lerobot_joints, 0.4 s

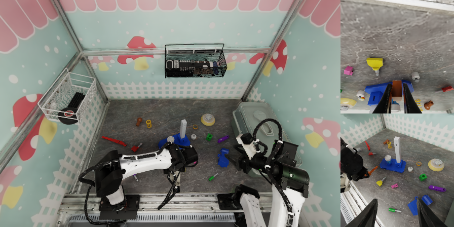R joints -23 37 61 -80 -52 -44, 152 -225 284, 62 59 -52, 65 -75 -8, 59. L joints -68 97 73 -64 -11 107, 147 30 92, 19 3 -98, -10 99 1, 14. Camera -115 47 883, 63 -1 -78, -1 -100 0
{"right_j1.pos": -23.0, "right_j2.pos": 37.5, "right_j3.pos": 60.8, "right_j4.pos": -79.8, "right_j5.pos": -52.0, "right_j6.pos": -44.1, "right_grip.pos": 64, "left_j1.pos": -68.4, "left_j2.pos": 97.4, "left_j3.pos": 72.9, "left_j4.pos": -63.7, "left_j5.pos": -10.6, "left_j6.pos": 107.2, "left_grip.pos": 15}

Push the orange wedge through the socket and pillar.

{"right_j1.pos": -22.9, "right_j2.pos": 37.4, "right_j3.pos": 60.8, "right_j4.pos": -79.3, "right_j5.pos": -51.5, "right_j6.pos": -44.2, "right_grip.pos": 65, "left_j1.pos": -66.9, "left_j2.pos": 112.9, "left_j3.pos": 95.7, "left_j4.pos": -73.0, "left_j5.pos": -13.1, "left_j6.pos": 99.2, "left_grip.pos": 0}
